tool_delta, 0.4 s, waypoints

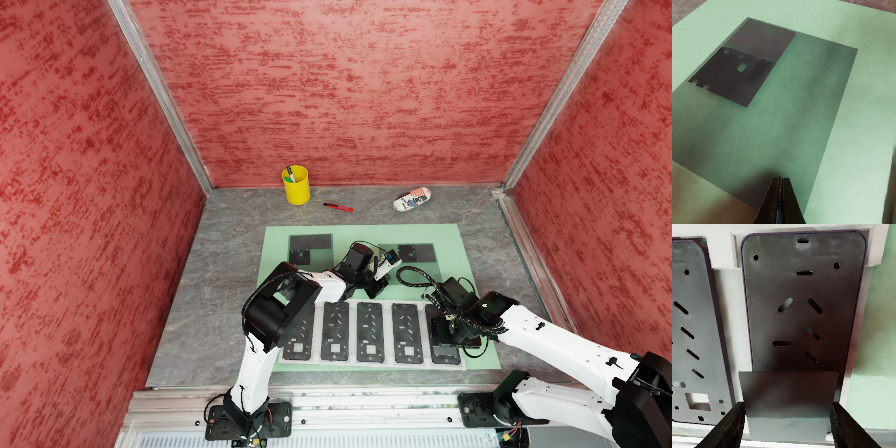R 272 831 255, -7 99 9, 100 8 -4, 56. L 142 865 452, 70 62 34, 43 0 -90, 3. Camera 883, -1 79 61, 100 2 0

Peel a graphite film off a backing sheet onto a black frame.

R498504508496497501496 L493501502500497499499
